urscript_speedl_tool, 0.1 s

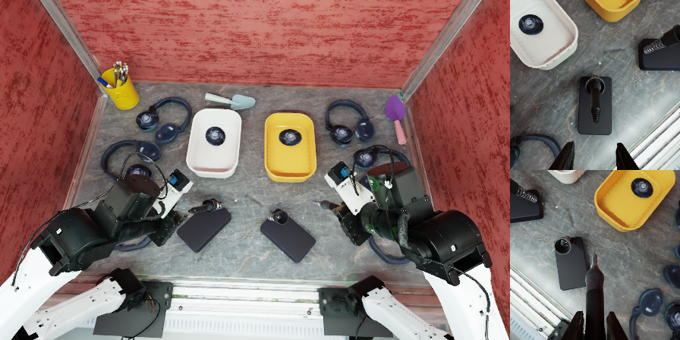R 190 604 192, -29 86 43, 78 -5 62, 16. L -170 650 201, 37 82 43, 74 1 -67, 33. Camera 901, 1 90 43, 100 -1 0

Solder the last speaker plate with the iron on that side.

speedl(in_tool([-0.028, -0.118, 0.077, 0.32, 0.02, -0.34]), a=5) # right
rq_move(255) # right
speedl(in_tool([0.000, 0.000, 0.000, 0.00, 0.00, 0.00]), a=5) # left
rq_move(158) # left
